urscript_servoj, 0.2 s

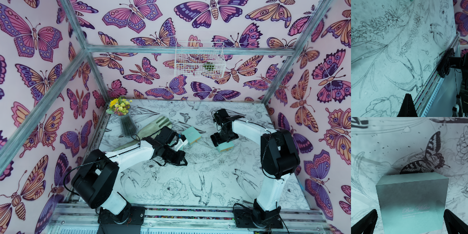R joints 19 111 77 -47 12 -1, 380 -204 49, 21 -13 -97, 32 -93 19, 95. L joints -36 88 51 -26 39 -19, 210 19 108, -9 -72 -69, -41 -61 68, 0. Camera -120 68 861, 64 1 -77, 2 -100 1
servoj([0.3385, 1.9407, 1.3496, -0.8143, 0.2062, -0.0186]) # right
rq_move(1) # right
servoj([-0.6259, 1.5292, 0.8882, -0.4536, 0.6764, -0.3356]) # left
rq_move(255) # left

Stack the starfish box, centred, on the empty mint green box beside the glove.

servoj([0.3244, 1.9391, 1.3503, -0.8093, 0.2024, -0.0379]) # right
rq_move(0) # right
servoj([-0.6263, 1.5292, 0.8895, -0.4569, 0.6740, -0.3356]) # left
